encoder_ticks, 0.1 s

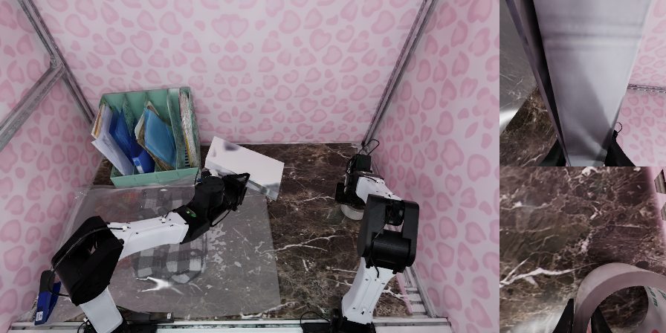R joints -14 109 73 -31 0 0, 424 -408 46, 38 -10 -92, -24 -97 0, 16. L joints -44 102 61 26 -8 -92, 398 -46 196, 79 -56 -26, 21 -15 97, 34. Camera -125 -60 889, 64 0 -77, -1 -100 -1
1892,3286,2880,1694,2047,2048,16,1550,3205,2741,2342,1952,1006,34

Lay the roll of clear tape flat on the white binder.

1857,3108,2844,1584,2031,2016,0,1535,3339,2860,2379,1965,1001,0
